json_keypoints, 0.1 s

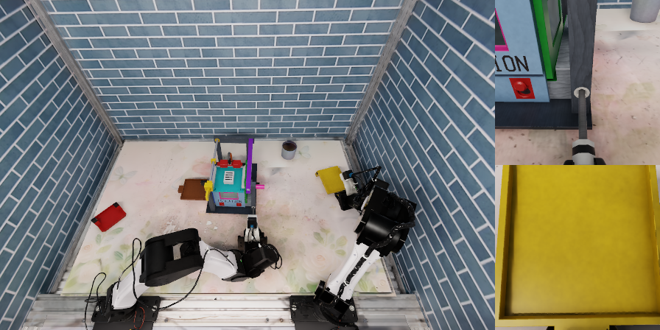R 413 -461 15, 72 21 -66, 28 -96 0, 29. L 270 -94 33, 97 -4 -25, -3 -100 1, 14. Camera -120 -86 875, 63 1 -78, 0 -100 -2
{"right": {"points": [326.6, -486.3, 94.7, 405.7, -437.6, 14.8, 419.7, -485.1, 15.1]}, "left": {"points": [154.4, -89.2, 63.3, 269.8, -110.5, 33.2, 271.0, -76.6, 32.8]}}

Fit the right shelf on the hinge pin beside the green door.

{"right": {"points": [327.0, -486.3, 95.1, 410.1, -451.8, 15.1, 415.8, -470.9, 15.2]}, "left": {"points": [151.6, -86.8, 64.8, 266.7, -107.5, 33.8, 268.1, -76.4, 33.9]}}
